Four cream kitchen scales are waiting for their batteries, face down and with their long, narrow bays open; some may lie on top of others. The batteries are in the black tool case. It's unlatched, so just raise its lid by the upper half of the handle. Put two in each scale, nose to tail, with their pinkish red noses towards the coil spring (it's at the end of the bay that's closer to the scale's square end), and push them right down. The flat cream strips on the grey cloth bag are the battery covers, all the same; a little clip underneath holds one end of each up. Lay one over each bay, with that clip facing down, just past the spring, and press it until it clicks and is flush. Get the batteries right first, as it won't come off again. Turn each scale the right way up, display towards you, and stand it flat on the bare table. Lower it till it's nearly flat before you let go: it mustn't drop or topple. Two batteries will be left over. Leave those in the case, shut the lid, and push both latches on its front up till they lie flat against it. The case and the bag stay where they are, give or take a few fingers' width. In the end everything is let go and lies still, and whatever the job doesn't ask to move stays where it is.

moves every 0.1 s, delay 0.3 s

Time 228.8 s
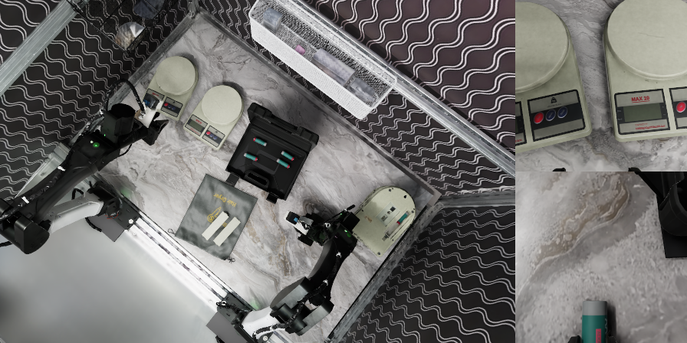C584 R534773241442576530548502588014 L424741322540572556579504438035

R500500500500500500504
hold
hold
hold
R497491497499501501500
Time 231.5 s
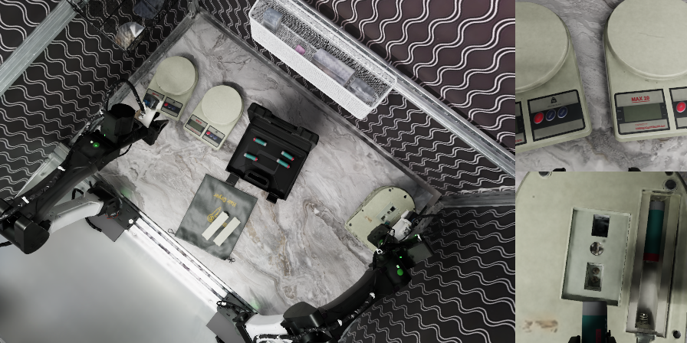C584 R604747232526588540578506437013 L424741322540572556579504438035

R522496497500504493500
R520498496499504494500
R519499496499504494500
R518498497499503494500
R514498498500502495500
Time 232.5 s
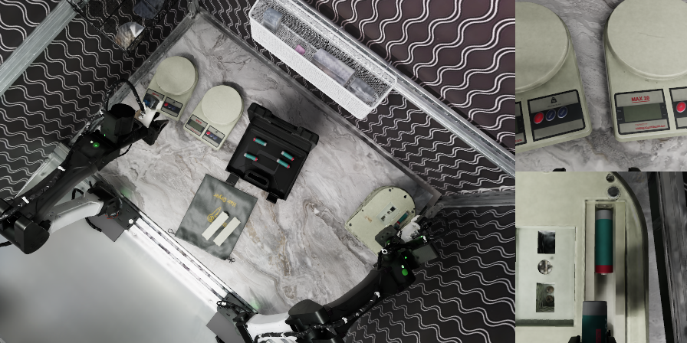C584 R610748229533587536571502430013 L424741322540572556579504438035

R498501501
R498501501
R498501501
R498501501
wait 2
R503506501500499500500
R507512501501499499500
R508516502
R507516501
R503517499499499500500
R499519498
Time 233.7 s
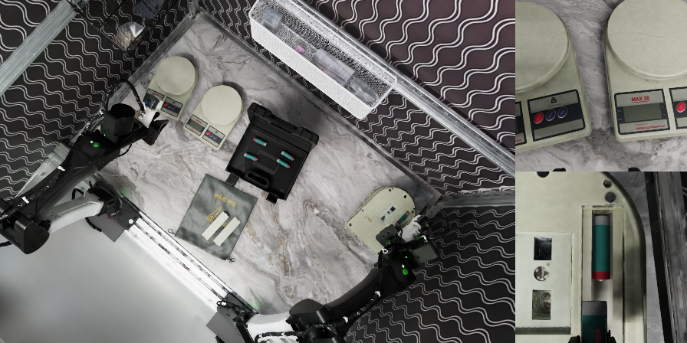C584 R612749230534587536571502430013 L424741322540572556579504438035

R498517498
R498513497
R499508498
R499507498
R498507497
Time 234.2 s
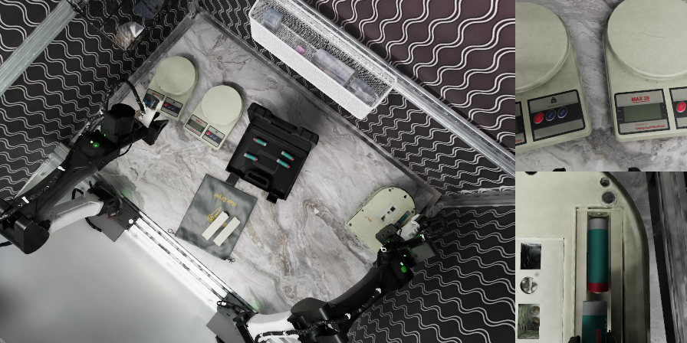C584 R613753230534586537571502430013 L424741322540572556579504438035

R498507497
R498506497
R499503498
R499502499
R499501499
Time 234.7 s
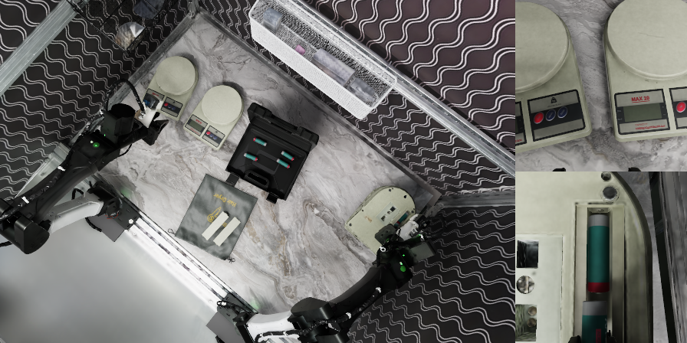C584 R613754230534587537572501430013 L424741322540572556579504438035

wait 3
R499501500500500502500
R500502501
R502501502
R505499505
R504498505
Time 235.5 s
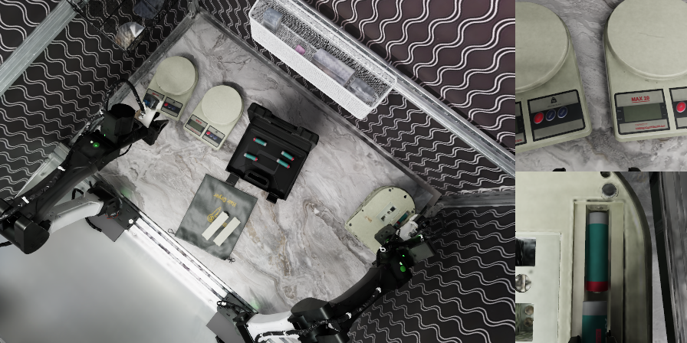C584 R613755230534587536572501431013 L424741322540572556579504438035

R502498503
R500498502500500500514
R499498502500500500509
R500498502500500500505
hold
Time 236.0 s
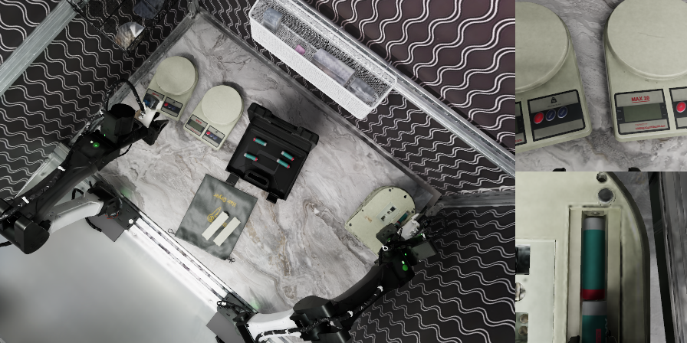C584 R614755231533587536572501430015 L424741322540572556579504438035

hold
hold
R499493499
R497488498
R497486496
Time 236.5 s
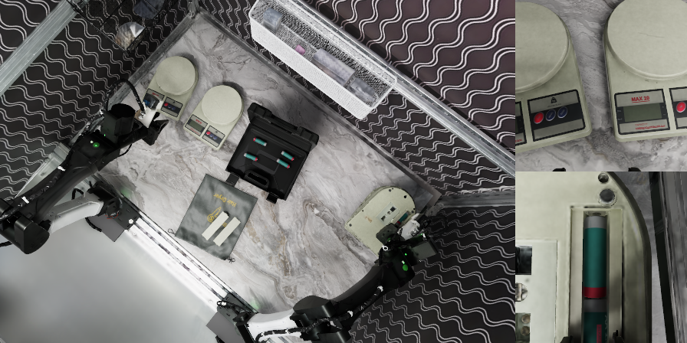C584 R614755231533587536572502431021 L424741322540572556579504438035

R496483493
R497483494
R496484496
R496484496
R496484496
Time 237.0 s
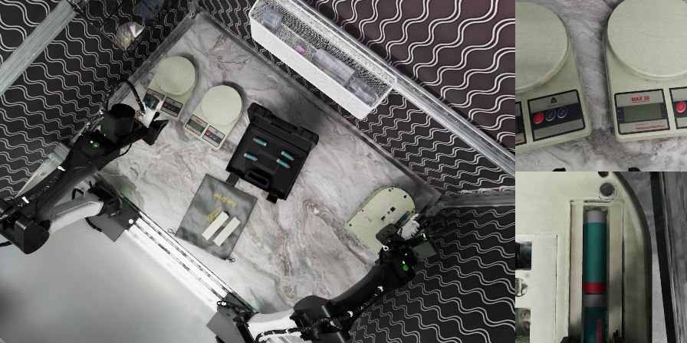C584 R614755230532588536572502430021 L424741322540572556579504438035

R496484496
R496484496
R497485497
R499488499
R500494500
hold
R501504500
R501503500
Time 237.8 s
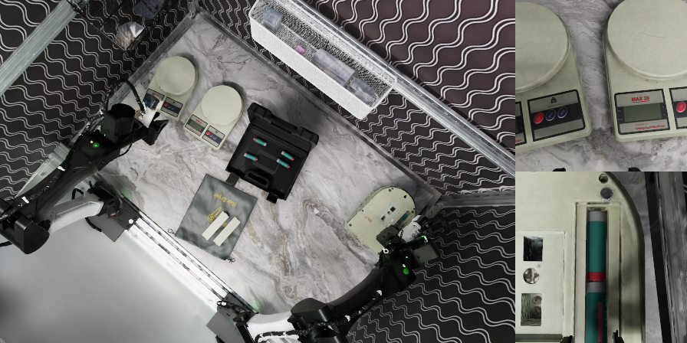C584 R612750229533587536572501430021 L424741322540572556579504438035

R502502501
R501501501
R502500502
R502501502
R501501502
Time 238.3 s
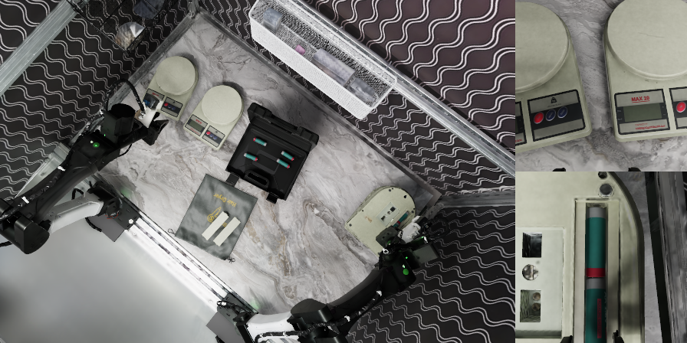C584 R612751229533587536572501430021 L424741322540572556579504438035

R501501502
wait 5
R500502501
R501501501501499500494
R503500502501499499494
R502503502501499499490
R502507501501500499491
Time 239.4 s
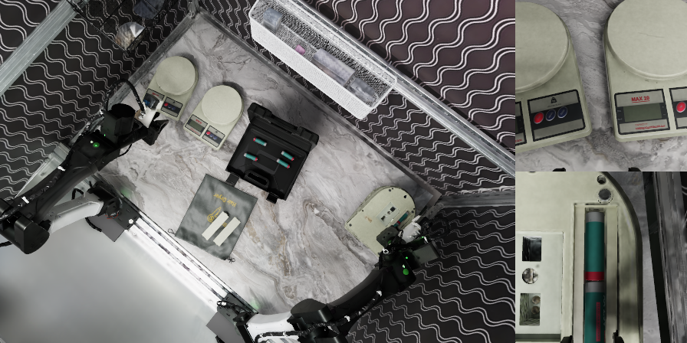C584 R613751229534587536572501430020 L424741322540572556579504438035

R501512500500500500493
R499514499500500501495
R498513498
R497515497499500502500
R497510497
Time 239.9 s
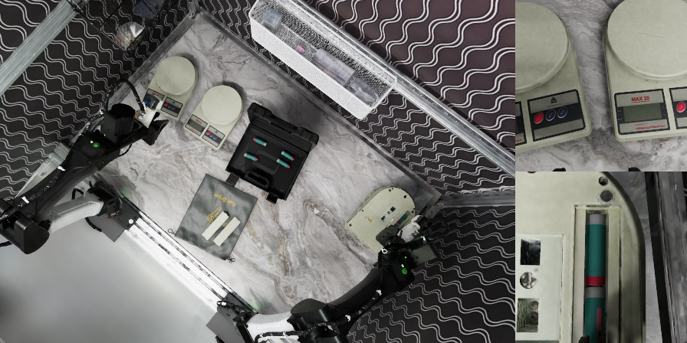C584 R613752230534586537572501431001 L424741322540572556579504438035

R496507496
R496507496
R496508496
R496508496
R496507496
R496507496
R496507496
R496507496
R496507496
R496506496
R496506496
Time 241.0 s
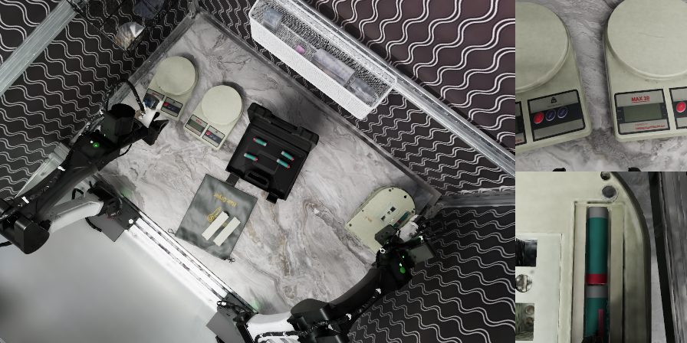C584 R613754230535586538572501431000 L424741322540572556579504438035

R496506496
R496506496
R497504497
hold
hold
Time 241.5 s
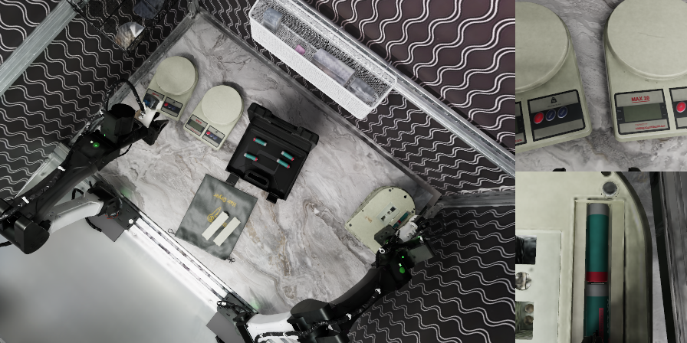C584 R612755230534586538572502431000 L424741322540572556579504438035

R501492499500500498500
R502483500501500496500
R506469502504501492500
R510454504507502488500
R486457503506502489500
R463459504506502490500
R442462505505502492506
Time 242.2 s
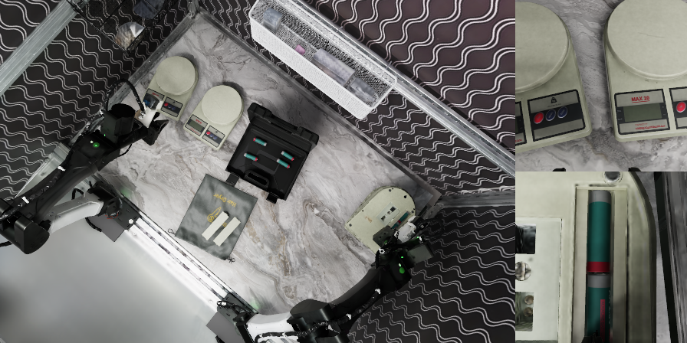C584 R611756229533587536572502431000 L424741322540572556579504438035

R432466511506502493506
R432469516507502492507
R434472514507503492506
R437473512507505491507
R438474511508505492505
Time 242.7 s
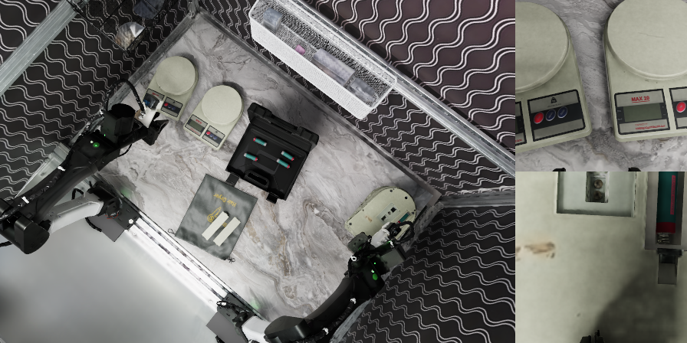C584 R587754223529590531572501431002 L424741322540572556579504438035

R437476511508506492505
R437477510508507493500
R435479509508508494506
R434482506507508496500
R433483505507509496506
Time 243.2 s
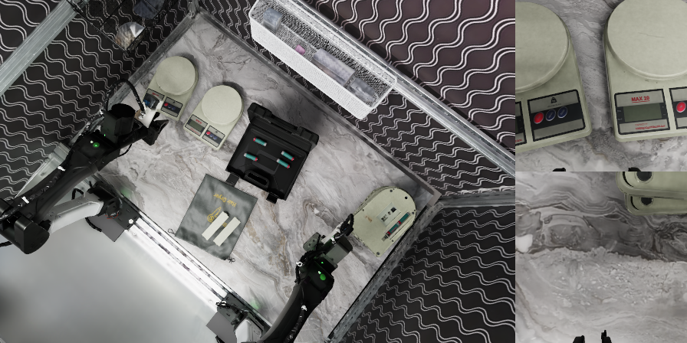C584 R553753221528592528573499432010 L424741322540572556579504438035

R432485505507509497500
R431486505508509498506
R431486505509510499500
R431487505509510499506
R429487506509510500500
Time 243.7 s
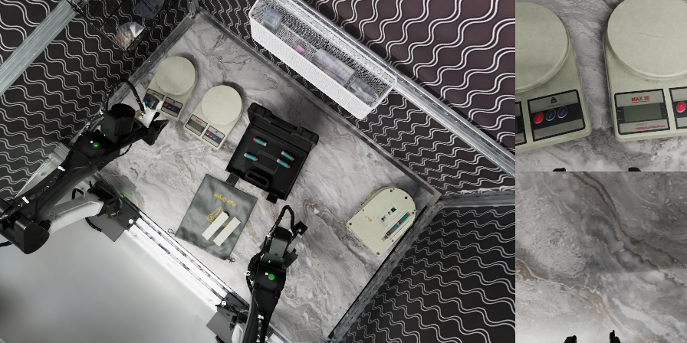C584 R521752221529592526574496433019 L424741322540572556579504438035

R428487508509510501506
R427486512510510502500
R422484517512508503505
R418484520513506505500
R425488525513504506506
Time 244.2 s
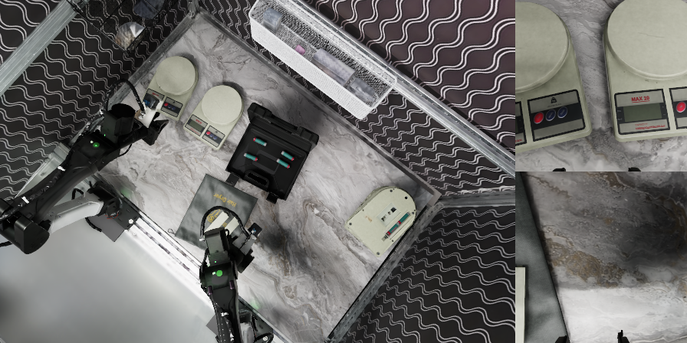C584 R489752218529593524576493436027 L424741322540572556579504438035

R434492528513503507500
R465499524511505505506
R489503521509506502500
R498498518509505502500
R497495516509503502500
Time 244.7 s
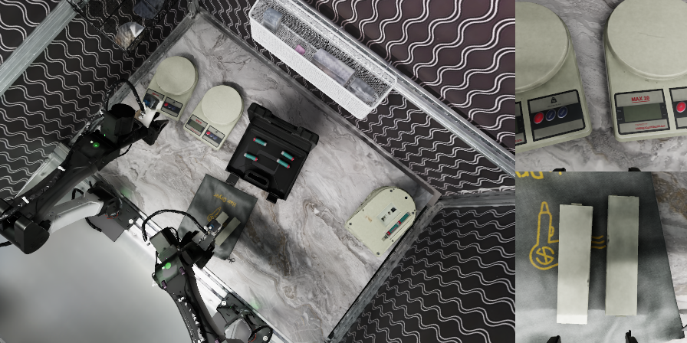C584 R461754222527592527577496437036 L424741322540572556579504438035

R496494514508503502500
R495493514508502502500
R495493514508502502500
R495493514508502503500
R495493513507502502500
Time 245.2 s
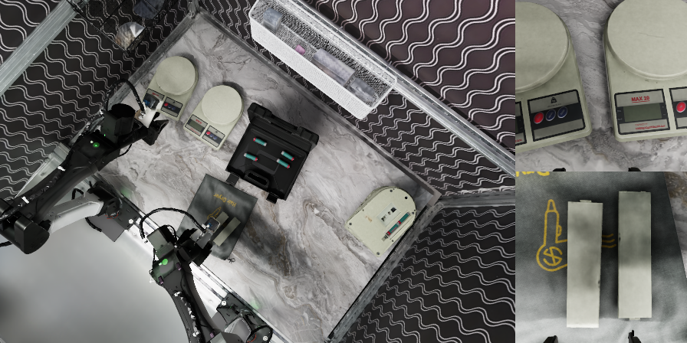C584 R460755223527592527576496435038 L424741322540572556579504438035

R496494510506501502500
R497495507504501502500
R497496504503500501500
R498496502
R498496501
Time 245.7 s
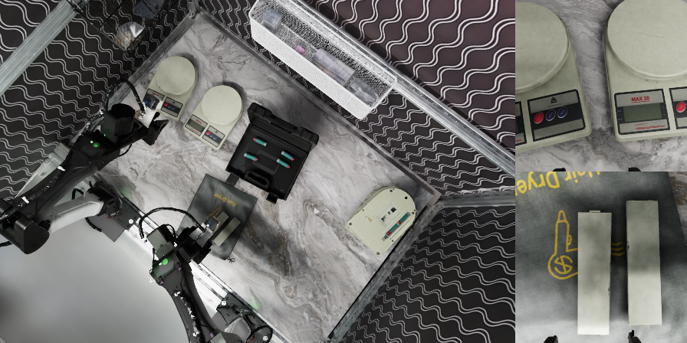C584 R460755225527591531575500434038 L424741322540572556579504438035

R498497501
R499497500
hold
hold
hold
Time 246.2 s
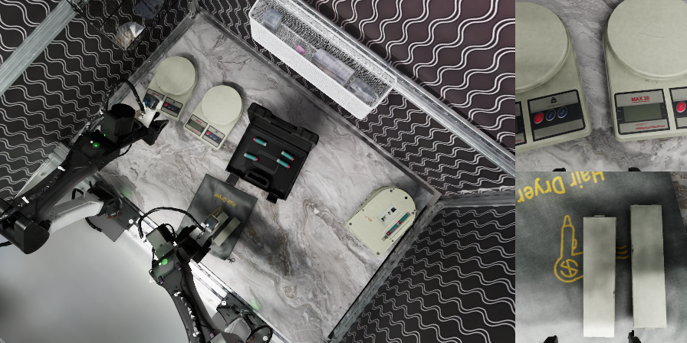C584 R459754226527591533575502434038 L424741322540572556579504438035

R501505508502499502500
R502510517503498503500
R506516520503498502500
R511523517
R513529511498497498500
R514532509497496497500
R512532507496497497500
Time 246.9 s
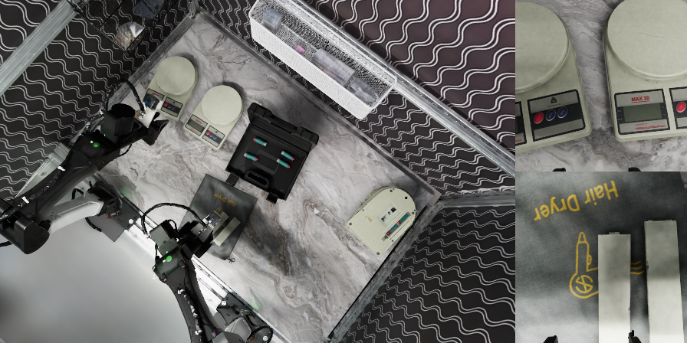C584 R460755231525590537574508433038 L424741322540572556579504438035

R511530506496497498500
R508527505496497499500
R507526503497497499500
R506526499495497499500
R507527496494497498500
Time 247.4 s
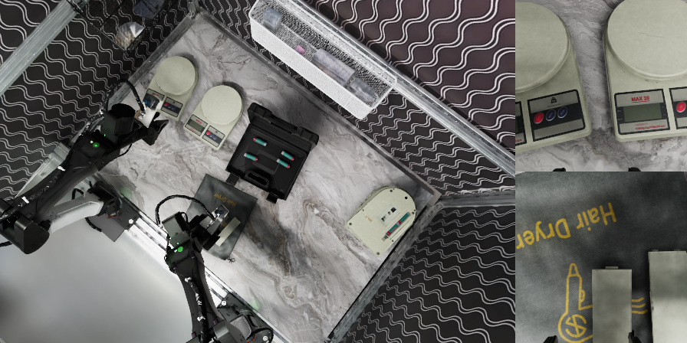C584 R466762235526589537574506433038 L424741322540572556579504438035

R505523495494498498500
R503519494495498499500
R501515494495498499500
R501514493495498499500
R502514493495498499500
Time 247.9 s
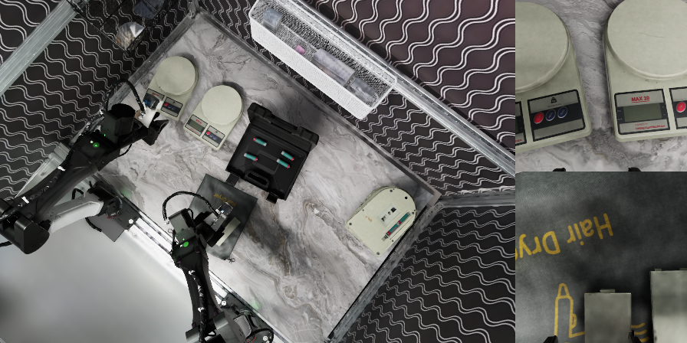C584 R468766237527589536574505433038 L424741322540572556579504438035

R502514493495498499500
R502513493496498500500
R501509495497498500500
R499504498
R498501501
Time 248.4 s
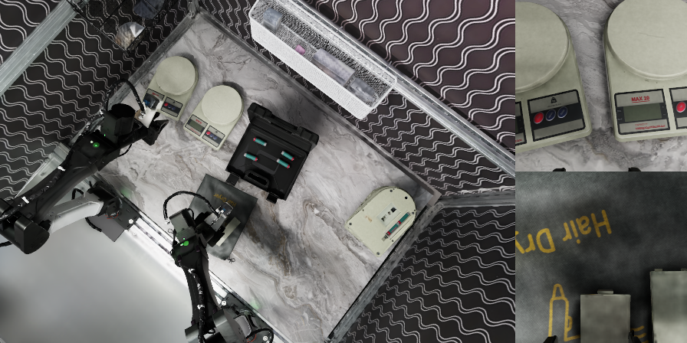C584 R468768236528589535575503433038 L424741322540572556579504438035

hold
hold
hold
hold
R500499500500501500495
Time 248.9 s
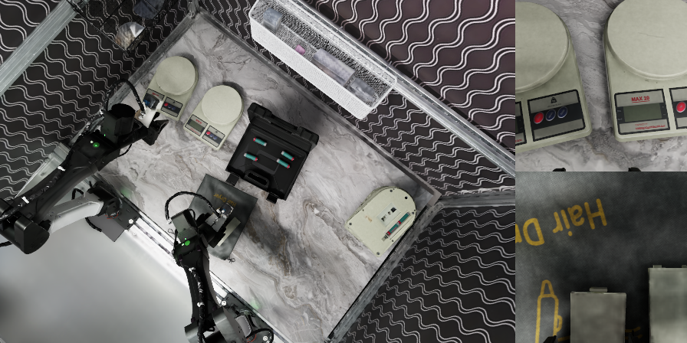C584 R468770236527590534576502435038 L424741322540572556579504438035

R500499500500501500495
R500499500500501500492
R500499500500500500492
R500499500500500500492
R500499500500500500492
R500499500500501500495
R500499500500500500495
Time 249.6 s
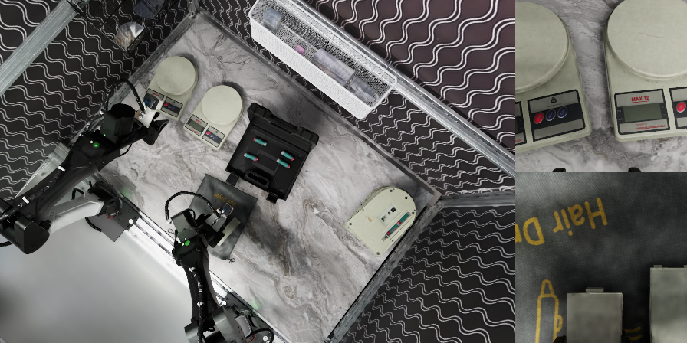C584 R468770236527590533576502435028 L424741322540572556579504438035

R506490490497502499506
R511481481494503497500
R521467486497512498500
R528454495501520500500
R549459499504534501500
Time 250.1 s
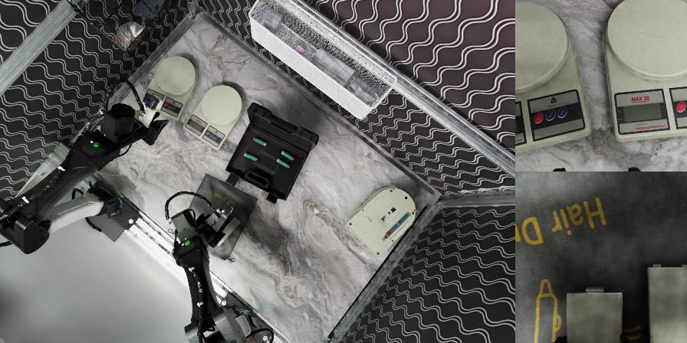C584 R469770235528591532575500434028 L424741322540572556579504438035

R567472495504543500500
R581486485501549499500
R583492481500551498500
R580491483500552498500
R579494485500552497500
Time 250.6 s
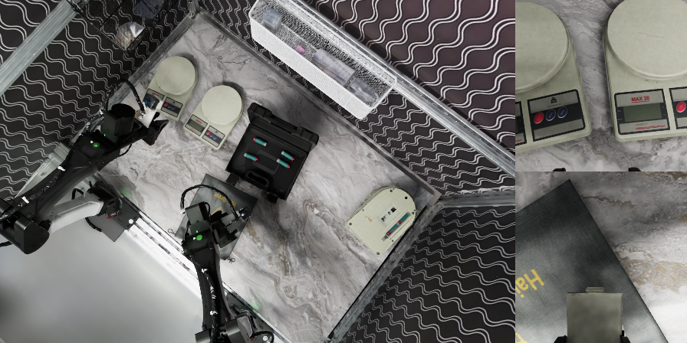C584 R484759234535591520548501412028 L424741322540572556579504438035

R579498489500550497500
R578500493502548497500
R569506497503539497500
R560512500504532497500
R540519496501521498500
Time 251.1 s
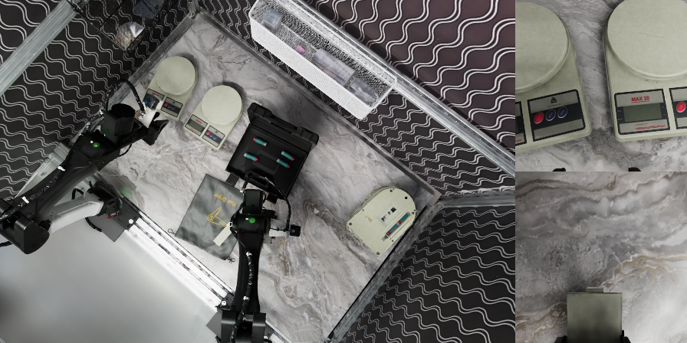C584 R516758232540591494481502402028 L424741322540572556579504438035

R526524496499513499500
R513522497499506499500
R508520499500503499500
R503518497499502499500
R500519492497502500500
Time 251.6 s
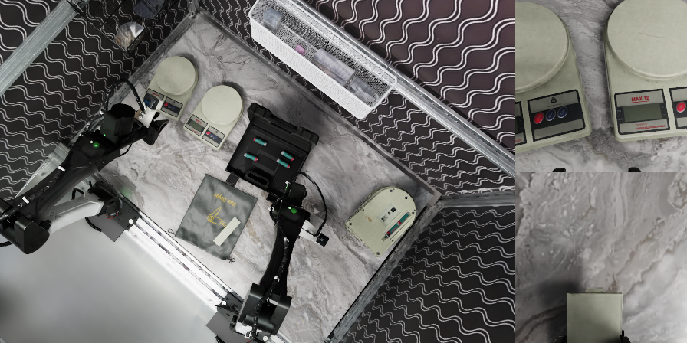C584 R536765232537591481447503415028 L424741322540572556579504438035

R500515491497501500500
R500510492497501500500
R500505494
R500504495
R500504494498501499519
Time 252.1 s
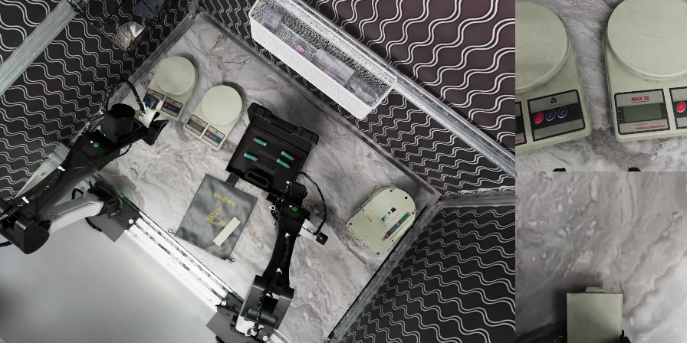C584 R536770232536591481447503416028 L424741322540572556579504438035

R500504494498501499519
R500504494498501499512
R501502496
R501501497
R501500498
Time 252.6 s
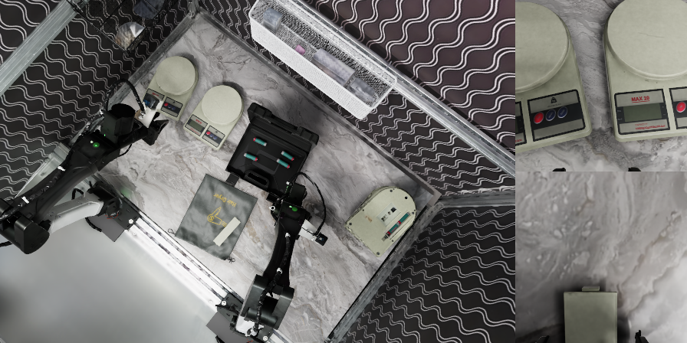C584 R536771232536591480446503416046 L424741322540572556579504438035

R501499499
R501499500
hold
hold
hold
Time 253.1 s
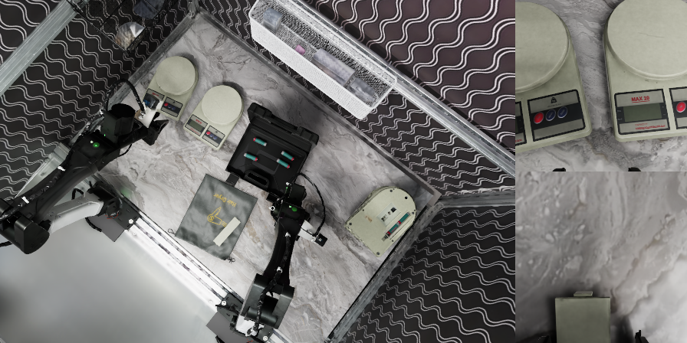C584 R536772231537591479446503416046 L424741322540572556579504438035

R501493505501495501500
R502487511501490502500
R502479515502474504500
R500472519504459505500
R497467515504444507500
R493466510504433509500
R492470509503426509500
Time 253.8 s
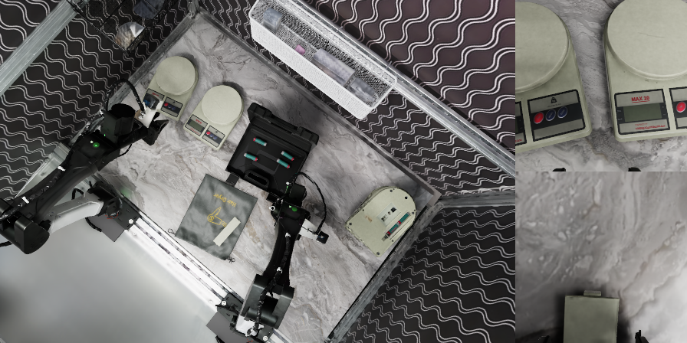C584 R537771232538591481456500410046 L424741322540572556579504438035

R492475511503422508500
R491480512502420506500
R491482513504418504500
R489485512505417503500
R488486510506416502500
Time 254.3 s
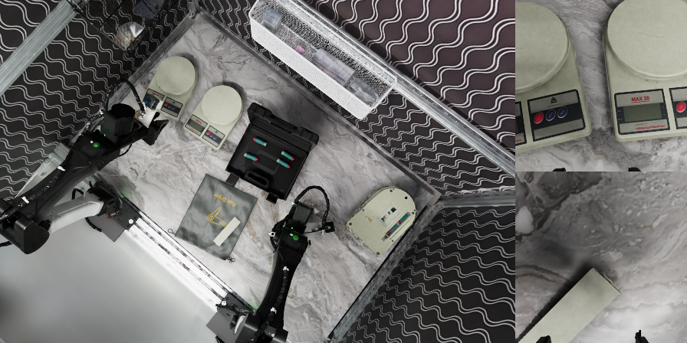C584 R538761228530595506528497404046 L424741322540572556579504438035

R488487509509417503500
R487487506510418503500
R487486502513420505500
R488485501514421507500
R492484501516424508500
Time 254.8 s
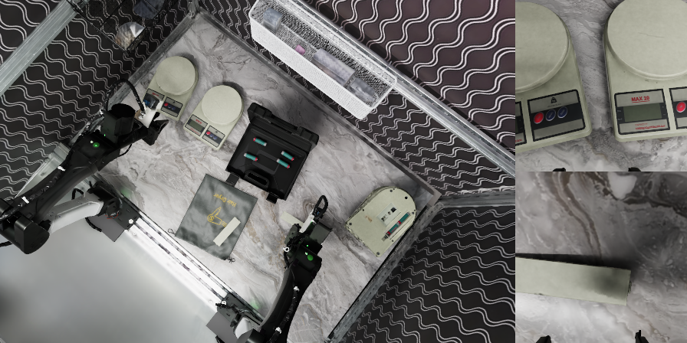C584 R540760226510597520589501455046 L424741322540572556579504438035

R494484499518426510500
R500484503519433509500
R506485507520439507500
R505486511519453505500
R502487512517464504500
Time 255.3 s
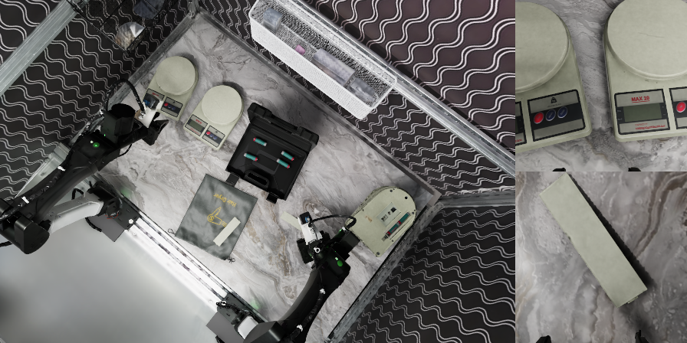C584 R545759225478595522589510545046 L424741322540572556579504438035

R495488509513477505500
R492488508510486505500
R490489506508493505500
R491489507508496505500
R492489508507498505500
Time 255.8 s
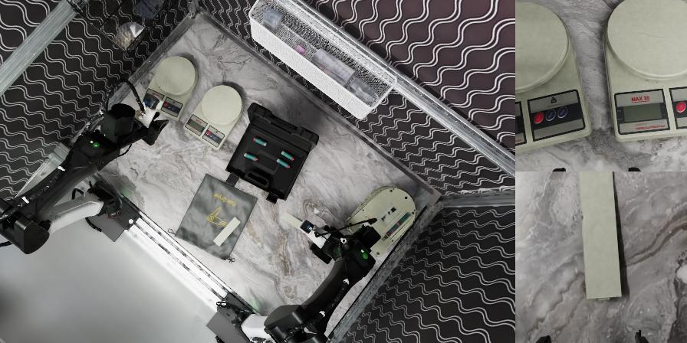C584 R550759228466592519558505581046 L424741322540572556579504438035

R492489508507499505500
R494490507506499504500
R496492506505500503500
R498494504504500502500
R499496502
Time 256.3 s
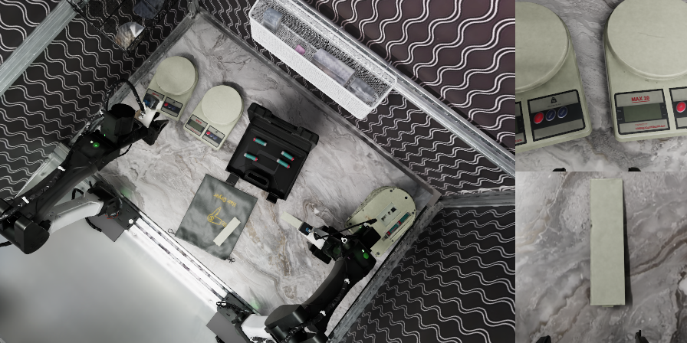C584 R549758228462590520554504584046 L424741322540572556579504438035

R500498501
hold
hold
hold
R500506506501500497500
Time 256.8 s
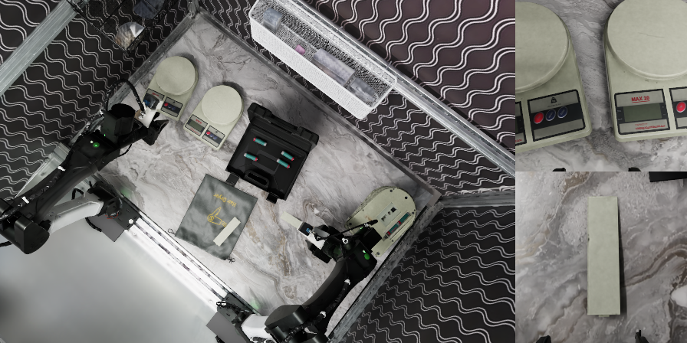C584 R548757230460588524554502584046 L424741322540572556579504438035

R499513512502500496500
R495519515501500496500
R490523515
R486525514499499498500
R485526512
R487525510499500499500
R489524509
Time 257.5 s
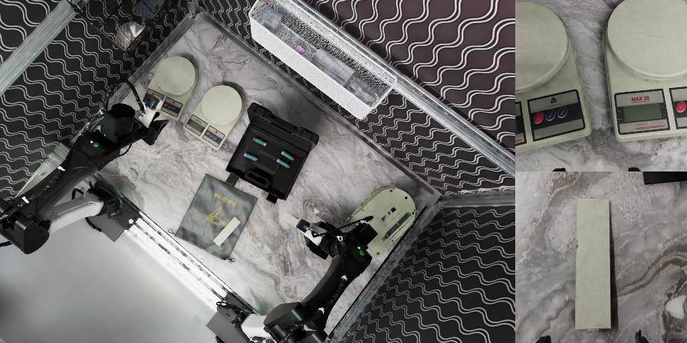C584 R546760233462589525553499585046 L424741322540572556579504438035

R493522508
R493522506498501500500
R491523504497501501500
R489524502496500502500
R490522499496500503500
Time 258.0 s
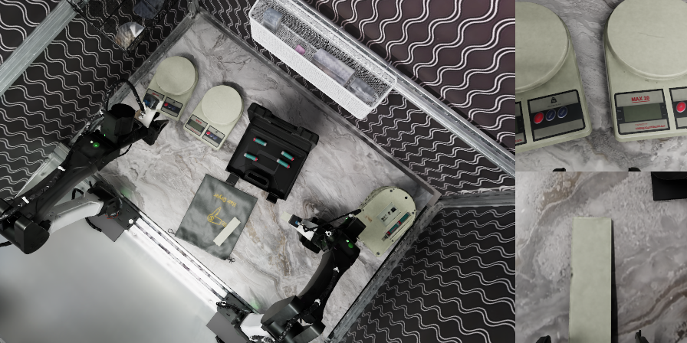C584 R542766236462589525552498585046 L424741322540572556579504438035

R492518499496501502500
R494514499497501502500
R494513499497501501500
R494513498497501501500
R494513498497500501500
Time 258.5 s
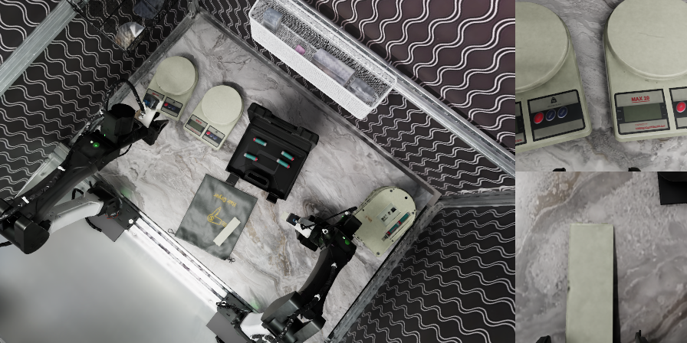C584 R541769237462589524552499585046 L424741322540572556579504438035

R495511498
R498507499
R500504499
hold
hold
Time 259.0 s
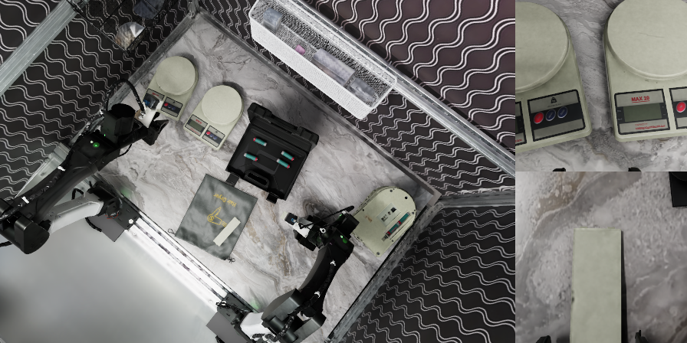C584 R539771237460589523552501585046 L424741322540572556579504438035

hold
hold
hold
hold
R500500500500500501495
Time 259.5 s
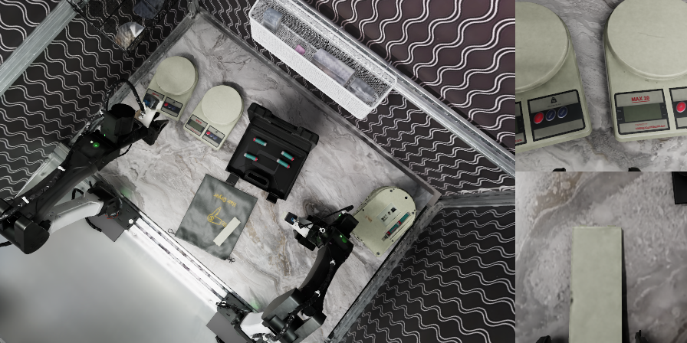C584 R539772237461589523552501585046 L424741322540572556579504438035

R500500500500500501495
R500500500500500501492
R500498500500500500492
R500498500501500500492
R500498500501500500492
